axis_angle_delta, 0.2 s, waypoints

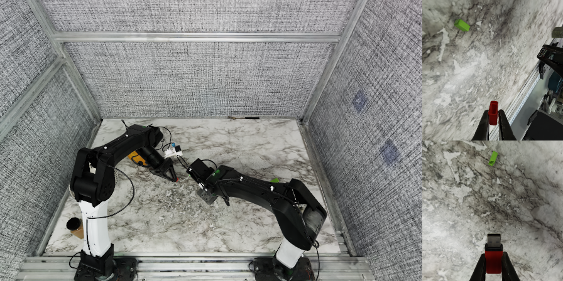R 263 -59 94, 38 4 -92, 69 -67 26, 16. L 309 96 107, -34 -58 -74, -39 -63 67, 8. Camera -138 -56 893, 64 0 -77, 0 -100 0

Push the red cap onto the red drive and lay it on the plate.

right position: 1.5 1.5 0.0; rotation: -0.14 -0.39 0.91 15.3; gripper: 0.0
left position: -0.6 -0.2 0.0; rotation: -0.76 0.64 -0.15 2.4; gripper: 0.0
